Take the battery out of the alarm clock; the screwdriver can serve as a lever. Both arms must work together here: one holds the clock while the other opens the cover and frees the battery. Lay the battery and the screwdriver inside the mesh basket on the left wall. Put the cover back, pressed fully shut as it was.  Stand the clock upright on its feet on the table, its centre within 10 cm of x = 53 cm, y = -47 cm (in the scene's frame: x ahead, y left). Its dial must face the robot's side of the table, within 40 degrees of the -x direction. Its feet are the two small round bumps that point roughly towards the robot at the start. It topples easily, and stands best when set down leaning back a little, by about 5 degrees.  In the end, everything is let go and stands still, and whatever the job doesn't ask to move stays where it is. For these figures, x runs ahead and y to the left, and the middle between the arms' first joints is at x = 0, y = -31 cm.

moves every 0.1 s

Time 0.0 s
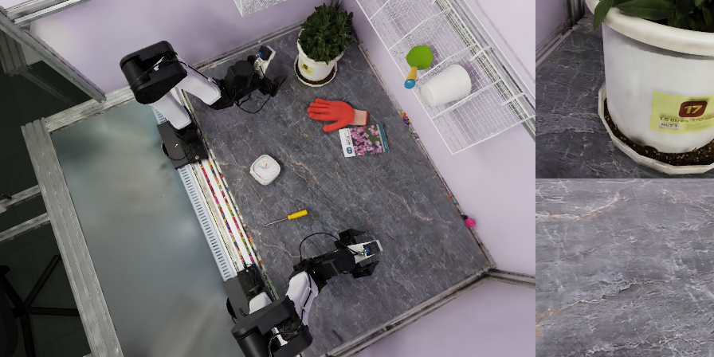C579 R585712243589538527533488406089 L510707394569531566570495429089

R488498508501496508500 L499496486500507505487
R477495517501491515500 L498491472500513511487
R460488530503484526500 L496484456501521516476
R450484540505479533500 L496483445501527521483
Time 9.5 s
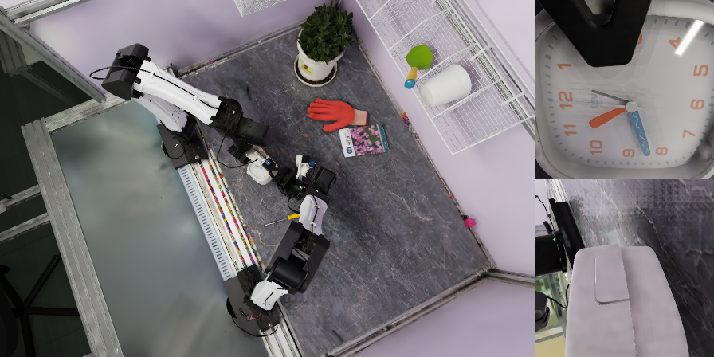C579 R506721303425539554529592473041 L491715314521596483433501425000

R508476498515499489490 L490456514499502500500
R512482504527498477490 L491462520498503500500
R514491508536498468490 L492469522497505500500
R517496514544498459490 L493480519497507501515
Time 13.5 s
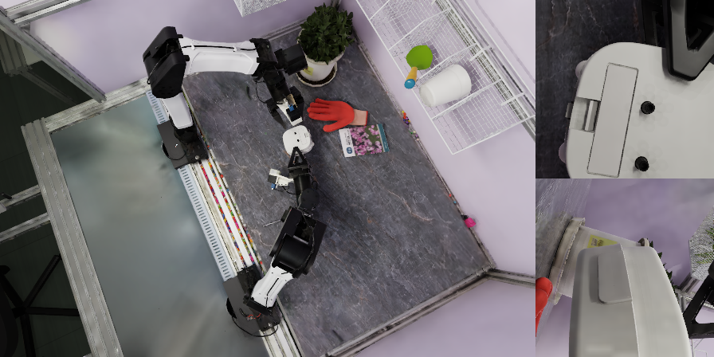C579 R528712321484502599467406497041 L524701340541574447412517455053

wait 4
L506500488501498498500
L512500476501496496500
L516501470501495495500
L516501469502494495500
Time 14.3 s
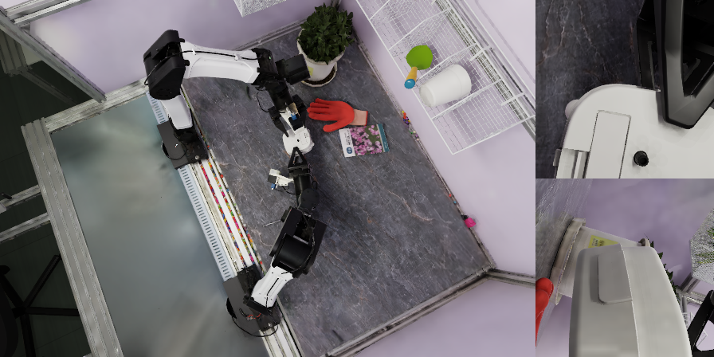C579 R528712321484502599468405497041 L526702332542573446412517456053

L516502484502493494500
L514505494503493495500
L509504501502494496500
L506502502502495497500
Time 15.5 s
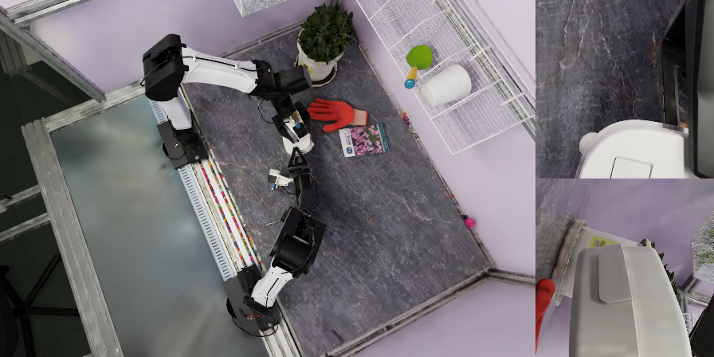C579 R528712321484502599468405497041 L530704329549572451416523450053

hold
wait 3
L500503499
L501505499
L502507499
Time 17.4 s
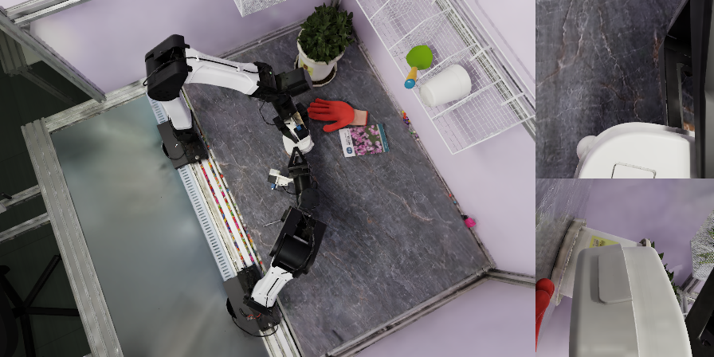C579 R528712321484502599468405497041 L531706329548572451416523451039

L500499500500500500495
L500499500500500500495
L500499500500500500495
L500499500500500500495
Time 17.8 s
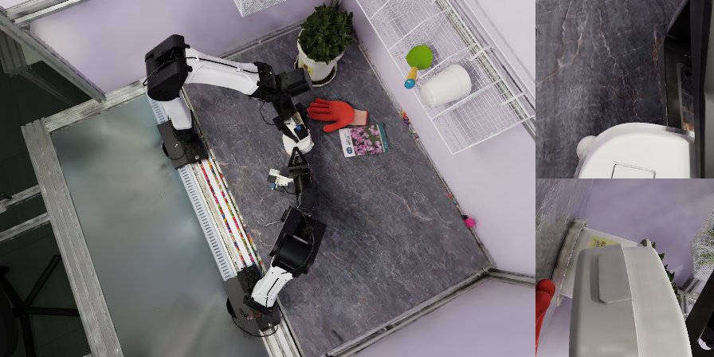C579 R528712321484503599468405497041 L531707329548573451416522451032

L501499500500500500495
L501498501
L502498501
L502498501
L502498500
L502498500
L502498500
L502498501
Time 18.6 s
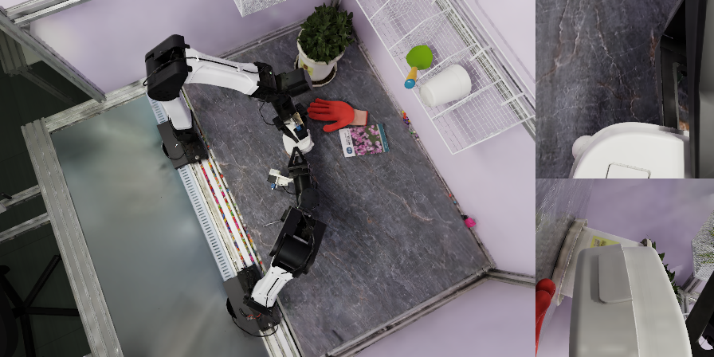C579 R528712321484503599468405497041 L531707329548573451416522451029

L502498501
L502499500
L502498500
L502499500
L502499500
L502499500
L502499501
L502499501
L502499500
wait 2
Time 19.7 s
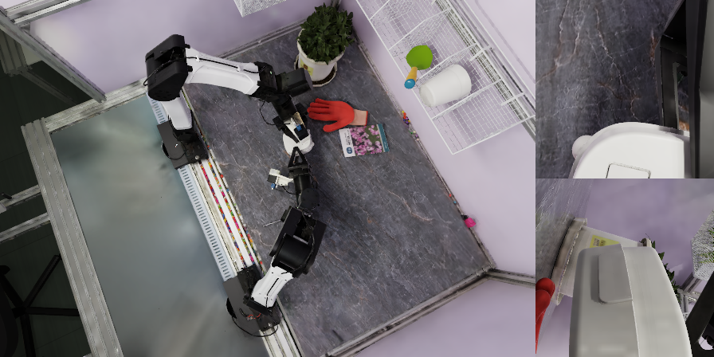C579 R528712322484502599468405497041 L531707329547573451416522451029

L501499501500500499523
L501499500500500499523
L500500500500500499513
L496502499
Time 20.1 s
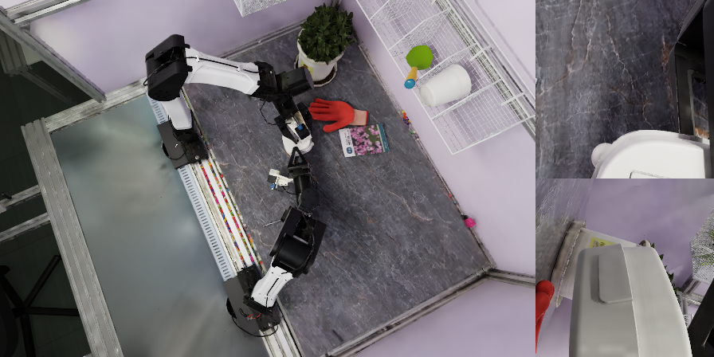C579 R528712321484502599468405497041 L533705329550572451416525451051

L495503499
L494504499
L493496500
L491488501
L488482506498500502500
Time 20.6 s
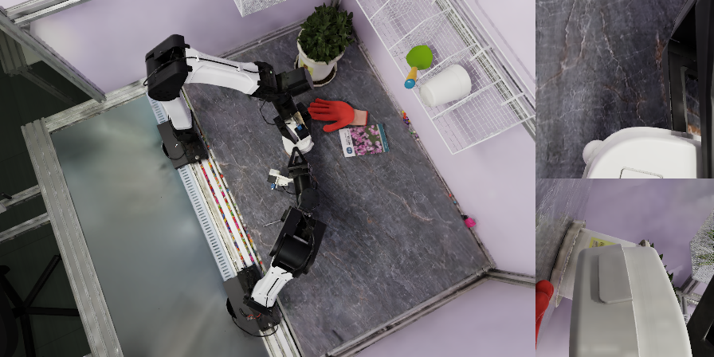C579 R528712321484502599468405497041 L532706329549572451416523451051

L487476511498501501500
L483481522495502500500
L479490527493504500500
L477498524492505500500
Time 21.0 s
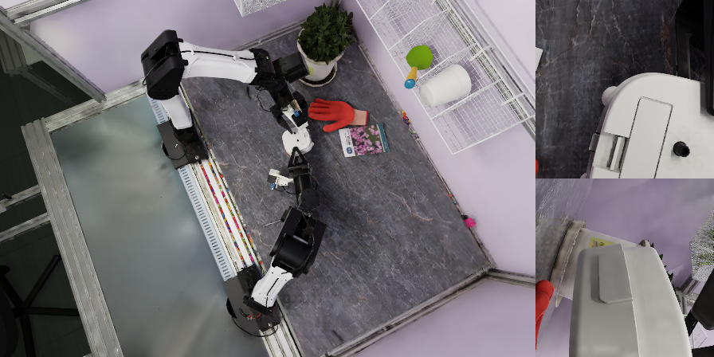C579 R528712321484502599468405497041 L528703337548572450417520448051

L479501517492506500500
L485501504493507500500
L490501497495506501500
L493500493496505501500
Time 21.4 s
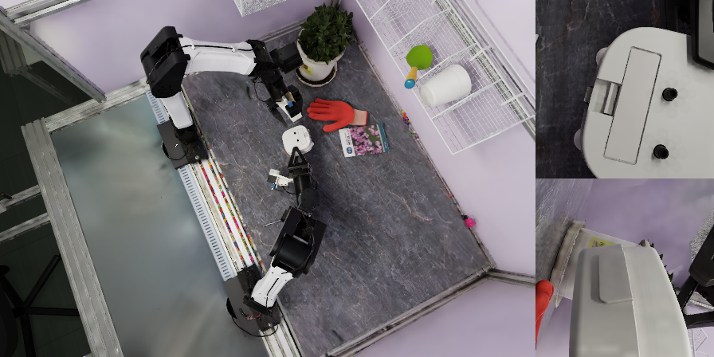C579 R528712321484502599468405497041 L524703342547570446416518450051

L495498494496504500500
L497498495497503500500
L497498495497502500500
L498498497
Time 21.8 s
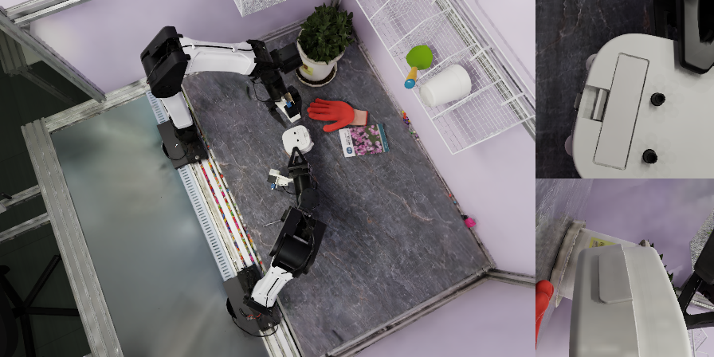C579 R528712321484502599468405497041 L523703341546569444414518451051

L499499498
hold
hold
hold
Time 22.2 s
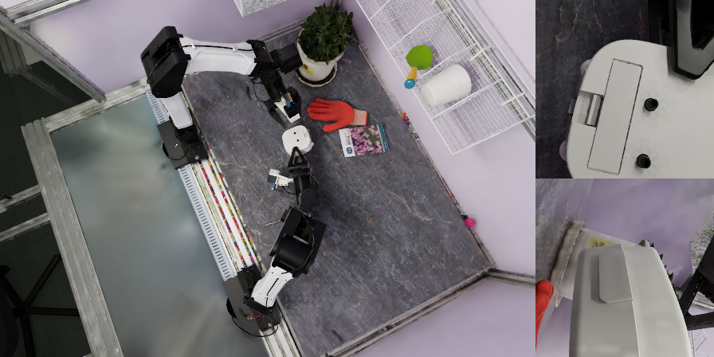C579 R528712321484502599468405497041 L523703340545568443414517452051

hold
L504499492502499500500
L508498482504498499500
L512498474506497499500
L513498472509496498500
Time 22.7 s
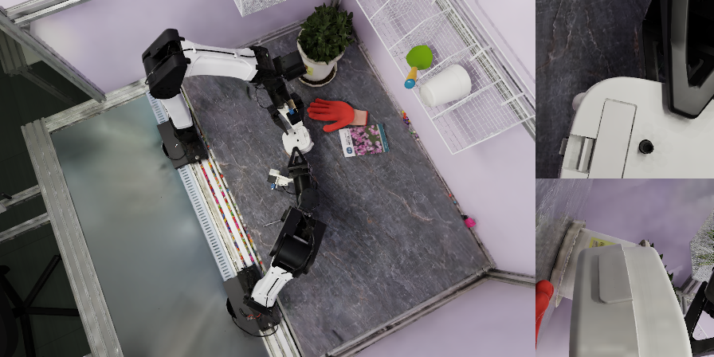C579 R528712321484502599468405497041 L526703334544569443413517454051

L511499480509494498500
L510501489508493498500
L509506498506492498500
L507509503505493499500
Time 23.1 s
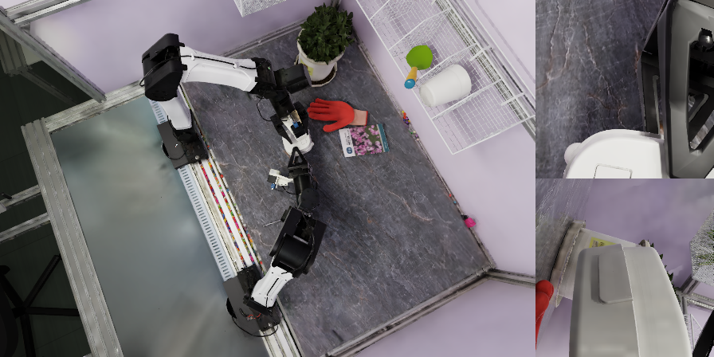C579 R528712321484502599468405497041 L528703328545571446414520454051

L504508504504495499500
L503505504504496498500
L502505503504497499500
L500505503503497500500
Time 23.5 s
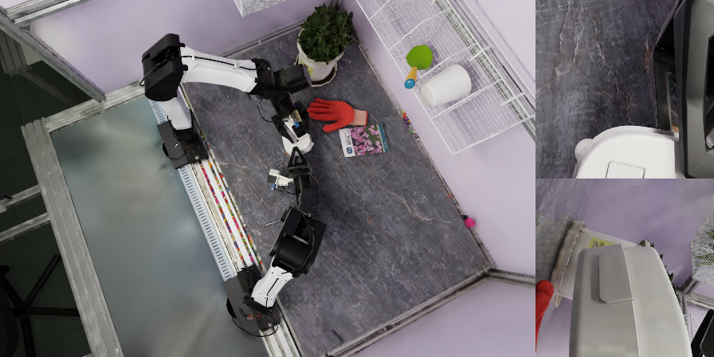C579 R528712321484502599468405497041 L530703329547571448415521452051

L500505502503497500500
L500505502503497500500
L500504502503498500500
hold
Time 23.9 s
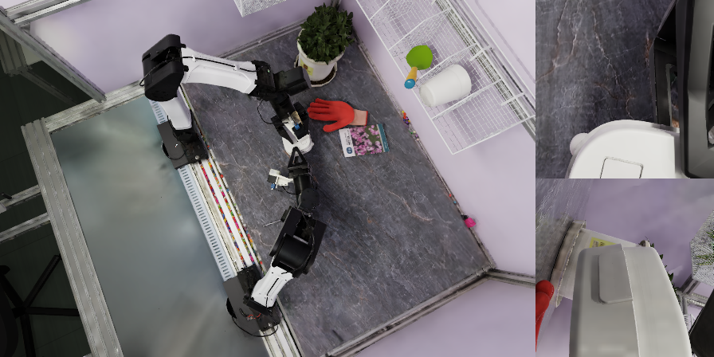C579 R528712321484502599468405497041 L529705329547573450416521451051

L501498502
L500498500
L499498500
L499497499
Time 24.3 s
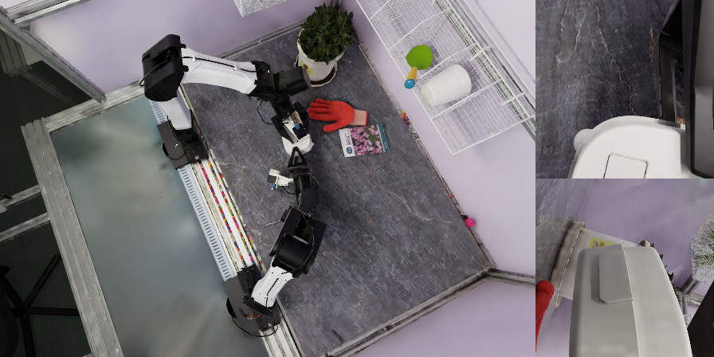C579 R528712321484502599468405497041 L530705329548573452416522450051

L499497499
L500498499
hold
hold
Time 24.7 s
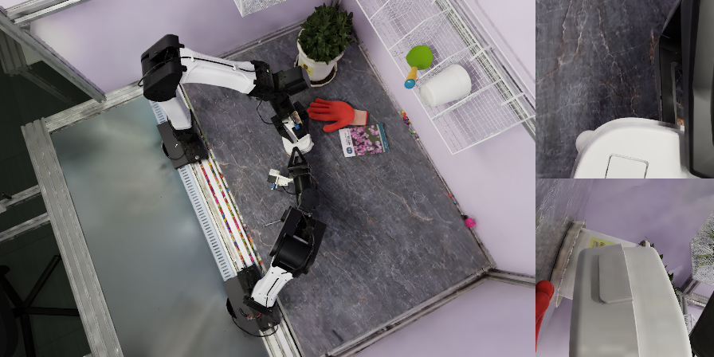C579 R528712321484502599468405497041 L530705329549573452416523450051

hold
L501502500
L501504499
L502506499
L503509499
L503508500
L502508500
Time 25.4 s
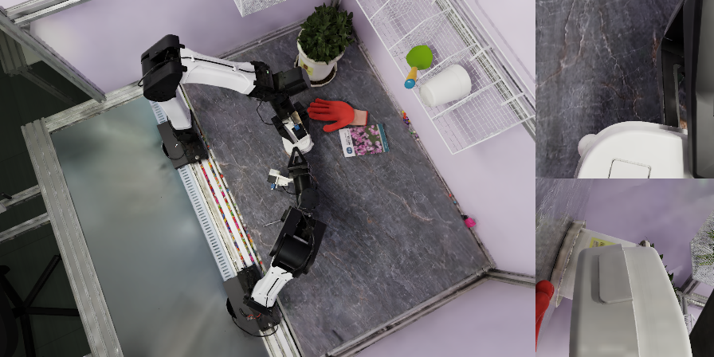C579 R528712321484502599468405497041 L530705329549572452416524451051

L501508500499500501495
L501508500499500502495
L500508500499500502495
L501507500499500502495
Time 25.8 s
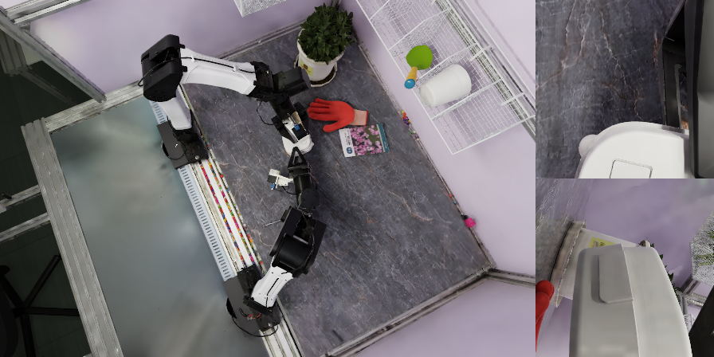C579 R528712321484502599468405497041 L530705329550572452417524451045

L501507500499500502495
L500506500499500502495
L500503500499500501495
L500500500499500500495
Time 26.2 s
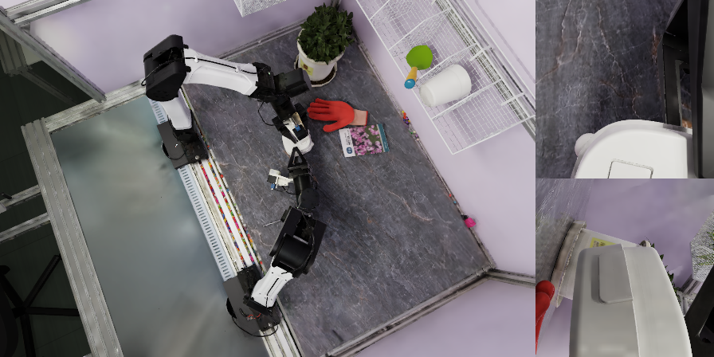C579 R528712321484503599468405497041 L531707329549573452416523451039

L500500499499500500495
L499501499499500501495
L499501498499500501495
L498501499500500501495
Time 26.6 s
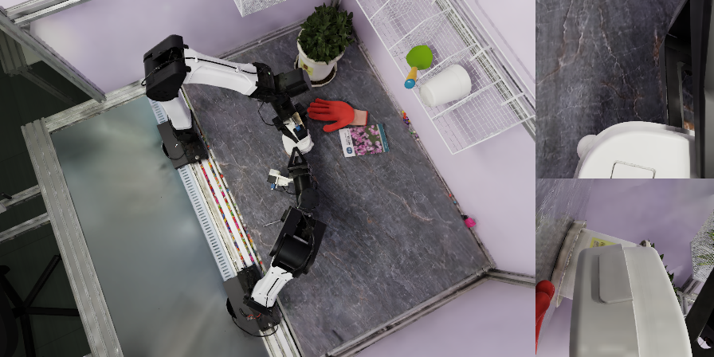C579 R528712321484503599468405497041 L531707329549572452416523450033

L498501499500500501495
hold
hold
hold
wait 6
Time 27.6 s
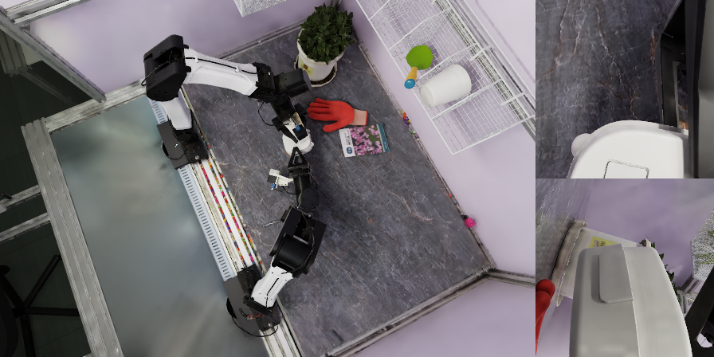C579 R528712321484502599468405497041 L530707329548573451416522450029

L500500501500500500523
L500500501500500500523
L501499501500500499514
R497499500 L504498501
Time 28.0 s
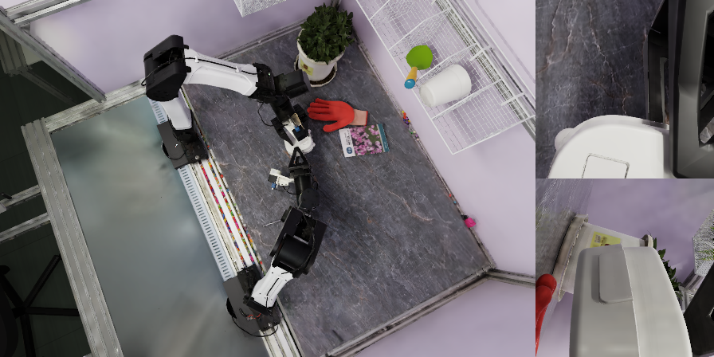C579 R529712321485502599468405498041 L529707328547573451416521450051

R497499500 L504498501
R497499500 L504497501
R497499500 L502489502
R497499500 L500481503
R497500500 L497476508
R498499500 L494471513499501498500
R499500500 L489476524496502498500
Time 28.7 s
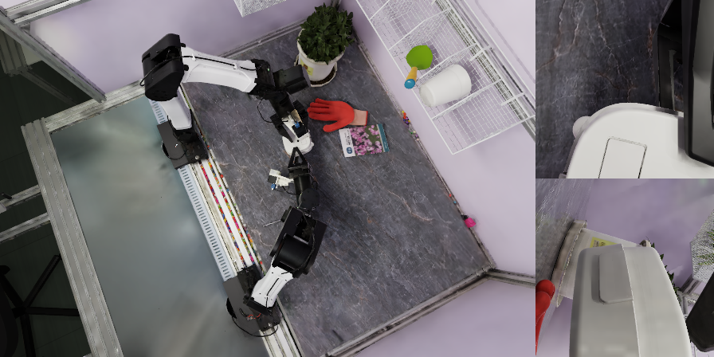C579 R528712321483503599468405497041 L529705332548573452417521449051

L483485529493504499500
L479494525492505500500
R502499500 L481497516492506501500
R502499500 L487497502493507501500
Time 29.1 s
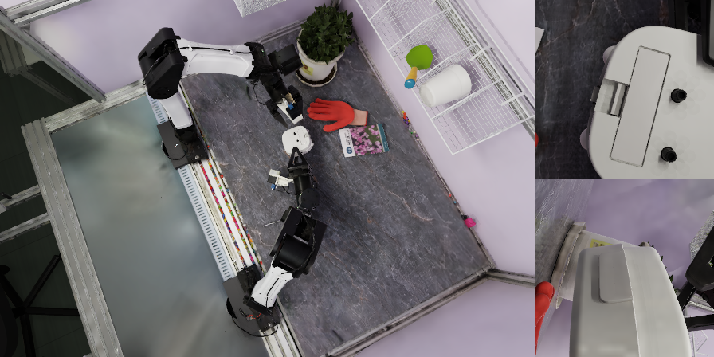C579 R528712321483503598468405497041 L524704342549571449417519448051

L492497496494506501500
L495494493495505500500
L498492494496504500500
L498493495497503500500
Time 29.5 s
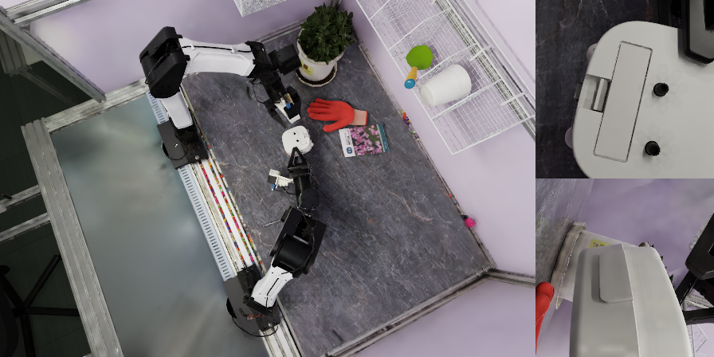C579 R528712321483503598468405497041 L523704342547570446415518450051

L498493496497502500500
L498495497497501500500
L498497498
L500498499
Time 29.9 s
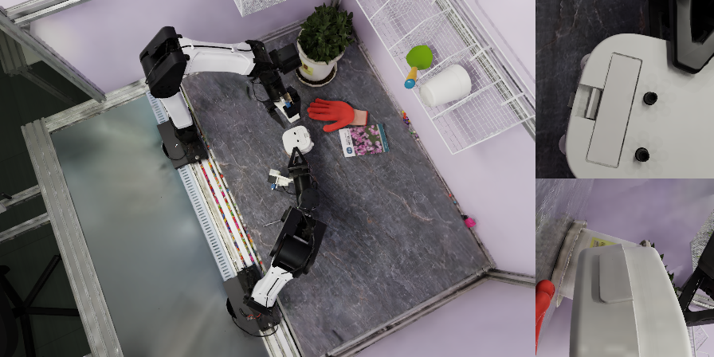C579 R528712321484503599468405497041 L523703341546569444415517451051

hold
hold
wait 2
L505499492502499500500
L511498483504499499500
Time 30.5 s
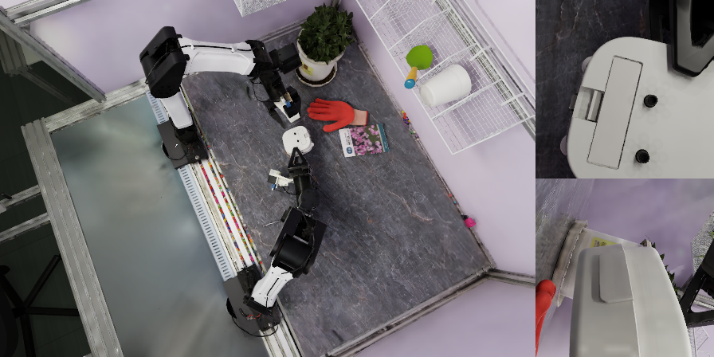C579 R528712321484503599468405497041 L523703340546568443414516451051

L516498475506498499500
L519497473508497498500
L518498481509495498500
L516499489508493497500
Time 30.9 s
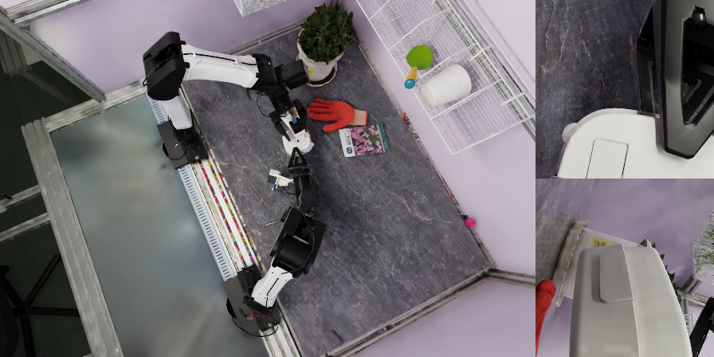C579 R528712321484503599468405497041 L527703329544571445413518454051

L514502498507493497500
L512505502505494497500
L508505504505495498500
L504506504504496499500
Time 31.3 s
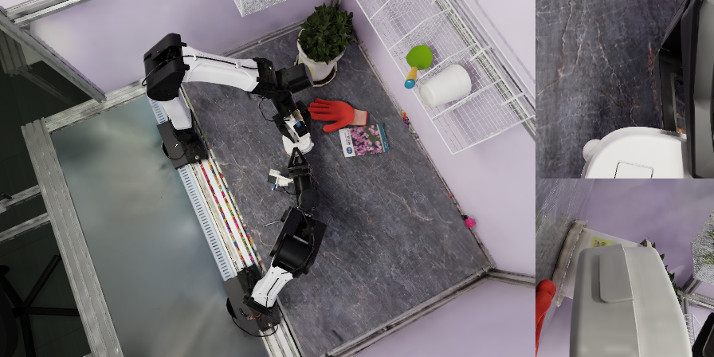C579 R528712321484503599468405497040 L531703329547571448415521451051

L502506503503497500500
L501506502503498500500
L500507502503498500500
L500507502503498500500
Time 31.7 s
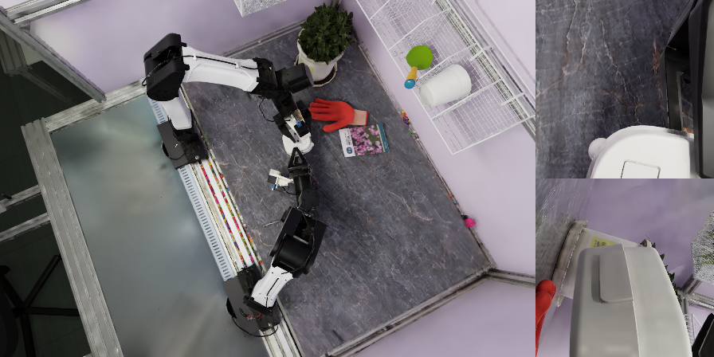C579 R528712321484503599468405497040 L531703329548572449416522451051

L499506502502498500500
L499503501
hold
hold
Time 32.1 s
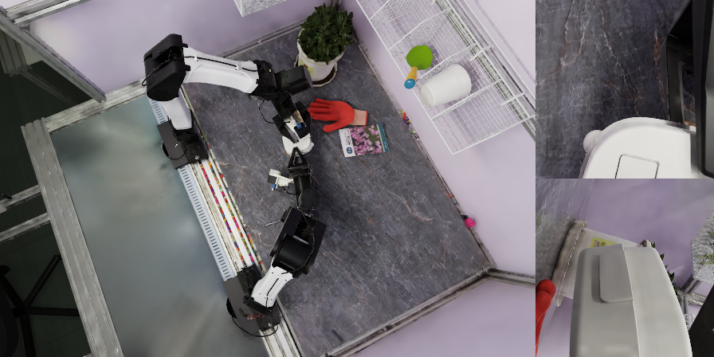C579 R528712321484503599468405497040 L531705330548573451416522450051

L500498500
L500498500
L499498500
L499498500
L499498500
L500497500
L500498500
